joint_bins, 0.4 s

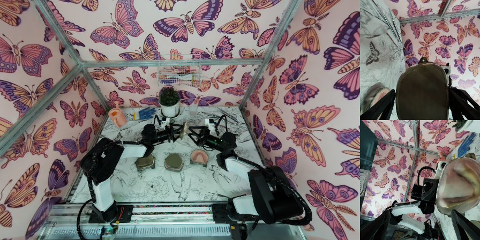R joints 12 83 30 62 -51 84, 324 -102 246, 45 89 9, 23 -2 -97, 95. L joints -31 114 56 58 40 -83, 382 -53 180, 32 -95 0, -10 -4 99, 84. Camera -49 -48 798, 64 0 -77, -1 -100 -1

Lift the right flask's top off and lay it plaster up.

139 127 126 121 141 120 255 128 122 128 138 126 126 160
